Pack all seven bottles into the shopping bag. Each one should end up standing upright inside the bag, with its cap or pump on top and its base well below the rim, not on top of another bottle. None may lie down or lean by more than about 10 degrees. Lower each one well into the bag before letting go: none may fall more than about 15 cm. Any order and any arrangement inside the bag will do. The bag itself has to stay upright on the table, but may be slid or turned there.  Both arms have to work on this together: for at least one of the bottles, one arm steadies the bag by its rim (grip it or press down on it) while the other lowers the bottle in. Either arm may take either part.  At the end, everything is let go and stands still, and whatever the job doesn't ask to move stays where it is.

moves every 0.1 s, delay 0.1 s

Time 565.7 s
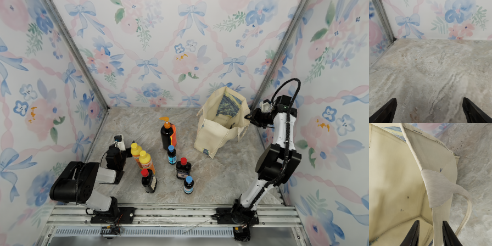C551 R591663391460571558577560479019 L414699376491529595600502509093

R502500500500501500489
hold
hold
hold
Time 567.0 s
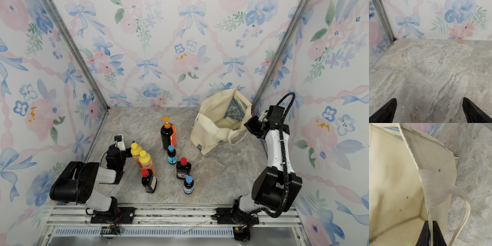C551 R585663379483570569566560455004 L414699376491529595600502509093

R491501472498530498497
R492502473498531498497
R494502475498530498497
R501502481498524498497
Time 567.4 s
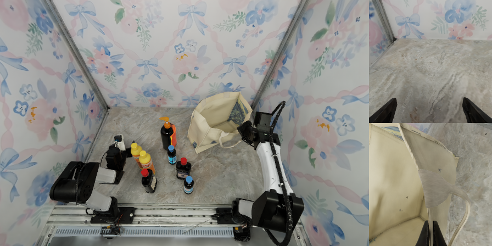C551 R577663371498571571555560442004 L414699376491529595600502509093

R503502483498522498497
R503502485498520498497
R502502484498518498497
R503502486498514498497
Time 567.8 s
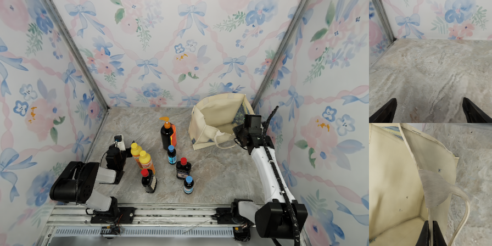C551 R573663369510571570545560434004 L414699376491529595600502509093

R504501488498510498497
R503501489498507499497
R500501490498505499497
R497500491498503499497
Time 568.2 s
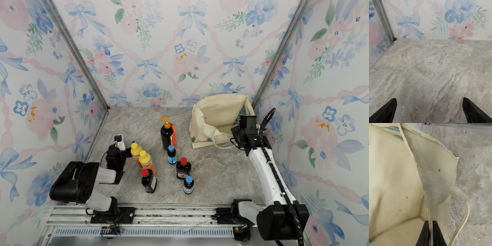C551 R572663368514571569540560431004 L414699376491529595600502509093

R495500491499502500497
R495500491
R497500492
R498500492
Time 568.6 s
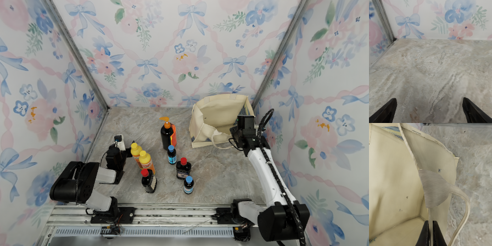C551 R571663367515570569539560430004 L414699376491529595600502509093

R498500493
R499499493
R499500493
R499500493
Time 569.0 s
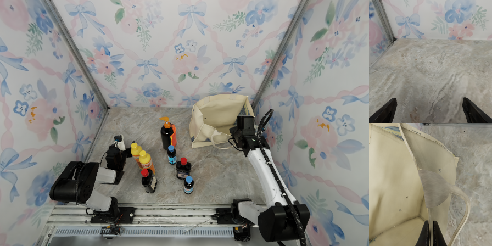C551 R571663367516571569539560430004 L414699376491529595600502509093

R499500495
R500500497
hold
hold
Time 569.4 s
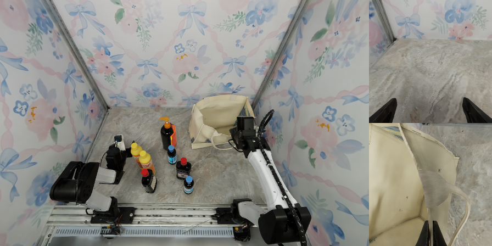C551 R570663365516571569539560430004 L414699376491529595600502509093

hold
R500501500499500500537
R500501500499500500537
R500499501500500500525
R500496504
R500495505
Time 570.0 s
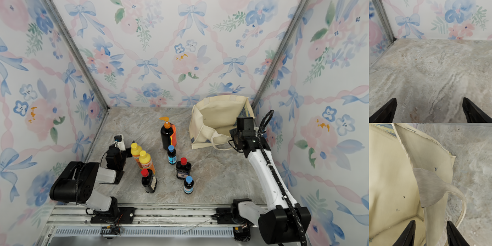C551 R570664364516573567539558428039 L414699376491529595600502509093

R500495505
R498487496
R496478488
R494470479
R495464473
R491474474501497498510
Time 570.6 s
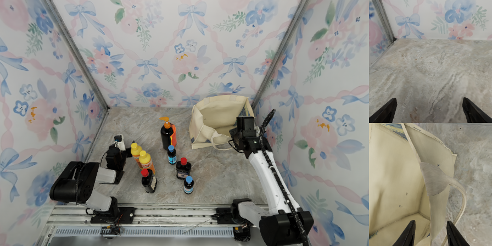C551 R568659361514572568539559430039 L414699376491529595600502509093

R486488477499492496510
R478498480498487494519
R474499482499483493514
R470499482501480492520
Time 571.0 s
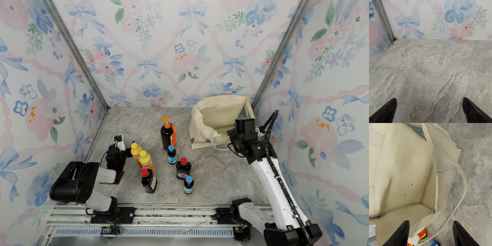C551 R562654355508570571546560435058 L414699376491529595600502509093

R469501481501479491513
R467502481501477490507
R466502481502476490500
R466503482503476490500
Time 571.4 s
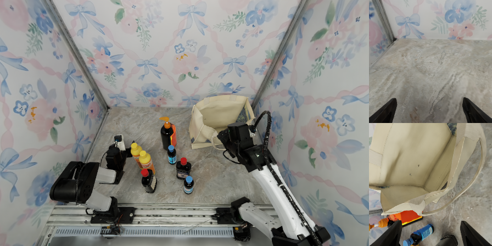C551 R550652350495568573563559450074 L414699376491529595600502509093

R465503482504476490500
R465502483505476490500
R464501484506476490500
R464500485508476491500
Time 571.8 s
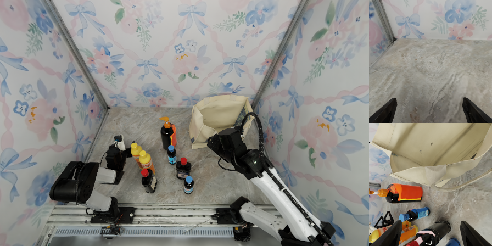C551 R537653343480568571579554470074 L414699376491529595600502509093

R463499486509476491500
R463498486510476492500
R461497487511476493500
R460499487511476493500
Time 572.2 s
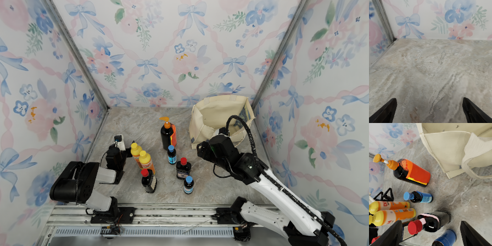C551 R524654337466566567587549496074 L414699376491529595600502509093

R459500487511477493500
R471500492509484495500
R470500492509484495500
R468501490510483495500
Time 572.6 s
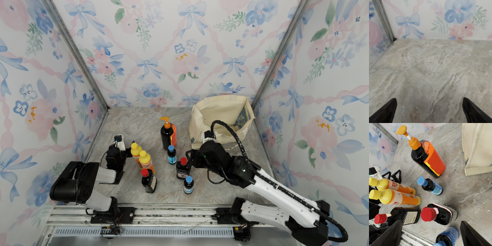C551 R513654332454564562588544520074 L414699376491529595600502509093

R471501491509485496500
R468504490509484496500
R466504489510484496500
R471503491508486497500
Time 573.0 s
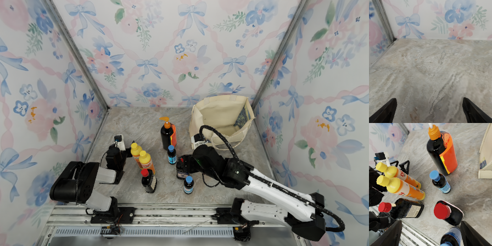C551 R504656328447562557585539537074 L414699376491529595600502509093

R470505490508486497500
R470506490509486497500
R463509485509484496500
R461512485509483496500
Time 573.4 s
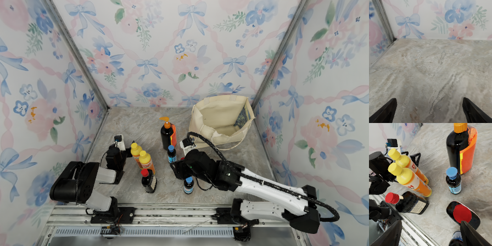C551 R494658323441561552579533552074 L414699376491529595600502509093

R463513488509485496500
R466512491509487497500
R470510492509488498500
R474508493508490499500
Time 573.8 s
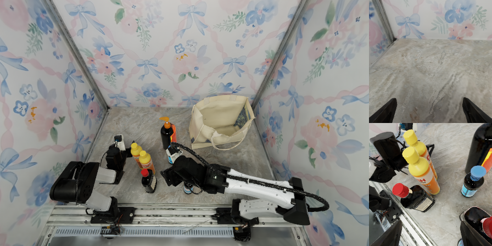C551 R484663319437562546572525565074 L414699376491529595600502509093

R483504496506493500500
R486504497505494500500
R488505498504495499500
R487508497504495498500
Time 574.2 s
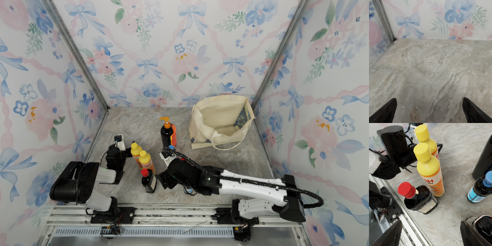C551 R479665318435561545568521570074 L414699376491529595600502509093

R488509496503495498500
R489507497503496499500
R490506497503496499500
R489506497503496499500
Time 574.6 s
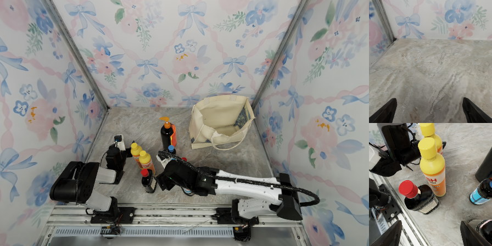C551 R477667317435562544566518573074 L414699376491529595600502509093

R491506497503496499500
R493504498502497500500
R495501499502498500500
R496501499
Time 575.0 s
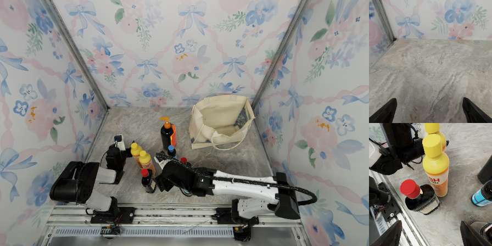C551 R475668316435562543565517574074 L414699376491529595600502509093

R496502499
R496501499
R497501499
R498501500
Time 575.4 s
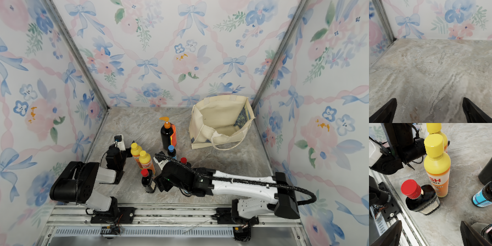C551 R474669316435562543564516575074 L414699376491529595600502509093

hold
hold
hold
hold
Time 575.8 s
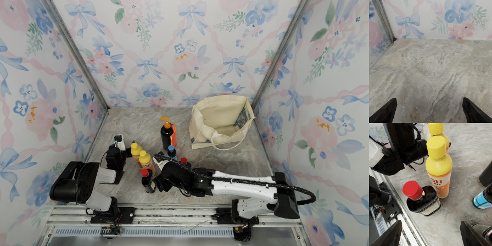C551 R474669316434562543564516576074 L414699376491529595600502509093

hold
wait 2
R487499502504498502500
R474498504508496504500
R467503505510495502500
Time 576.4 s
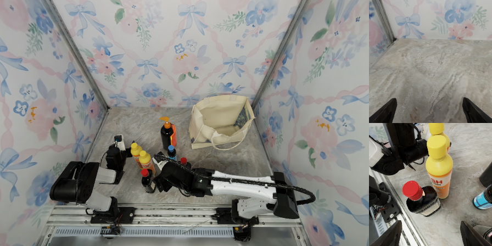C551 R472669316434561543563515576074 L414699376491529595600502509093

R466506505511495501500
R467505506511496500500
R467500508512497501500
R470501507510497500500
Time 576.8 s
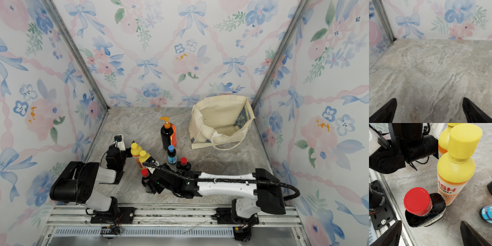C551 R464677317434561544559505581074 L414699376491529595600502509093

R473502507508497500500
R482497505505498501479
R488491504503499502479
R493486503503500503488
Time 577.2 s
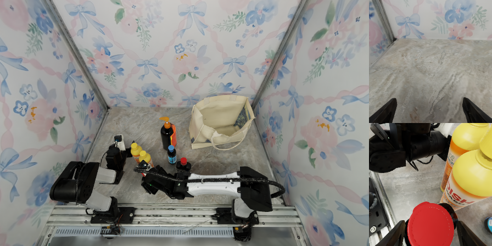C551 R457682318434560545556499583060 L414699376491529595600502509093

R496490504
R496490504
R496490503
R496491503501501502460
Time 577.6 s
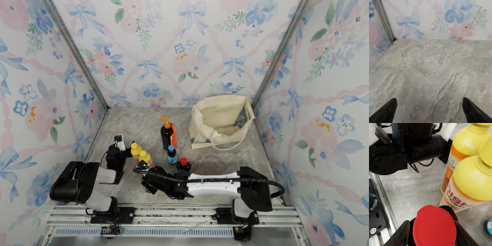C551 R457681318434559546556498583054 L414699376491529595600502509093

R497494502500501502460
R499498501500501500464
R499499501500500500477
R500498501500500500478
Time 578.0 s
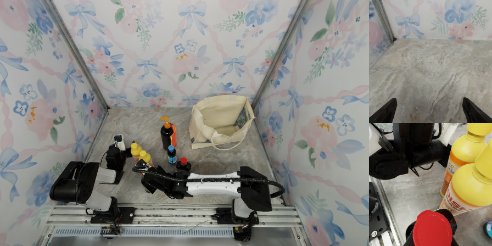C551 R456679319433558547556498583022 L414699376491529595600502509093

R501499500499500500479
hold
R501484500
R500469500
R500454499
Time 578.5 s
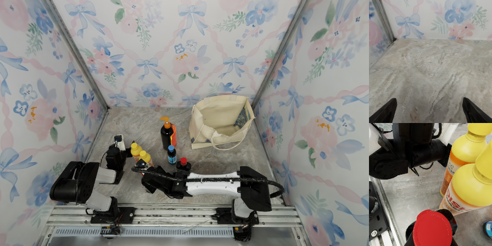C551 R456679319435560546556497583021 L414699376491529595600502509093

R497441500501500505490
R494430501502500509490
R495426502502501510490
R497440502502501509490
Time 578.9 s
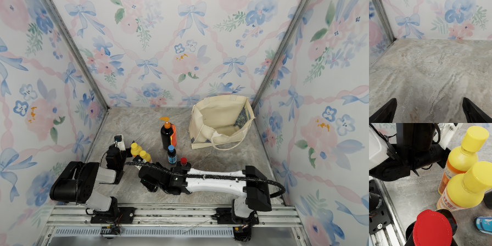C551 R457670319438564545556495583021 L414699376491529595600502509093

R498456501502501509490
R499472501502501508490
R500477501501501507490
R498474502502501509490
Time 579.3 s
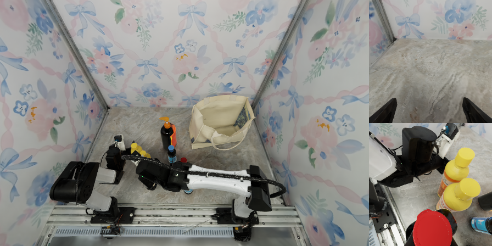C551 R457664319439565545556495583021 L414699376491529595600502509093

R496472502502501511490
R495471502502501511490
R495472502502501511490
R495474502502501510490
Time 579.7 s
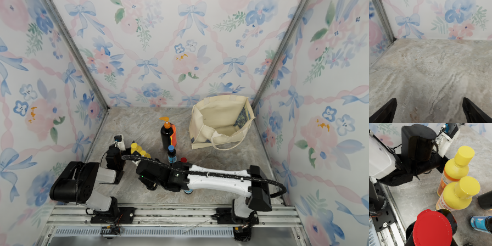C551 R457663319438564545556495583021 L414699376491529595600502509093

R496480502502501508490
R497488501501500504490
R498496501
hold
